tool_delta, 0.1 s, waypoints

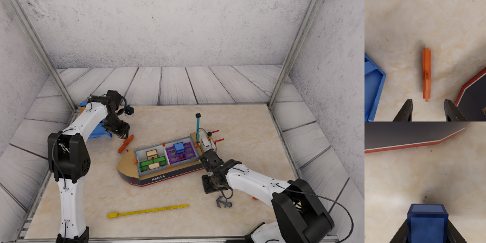R 122 827 372, -5 96 26, 98 0 18, 42. L -287 771 597, 8 99 15, 88 0 -48, 39. Camera 865, 0 75 66, 100 1 0

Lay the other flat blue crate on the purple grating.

R507498490501502499490 L500500500500500500499
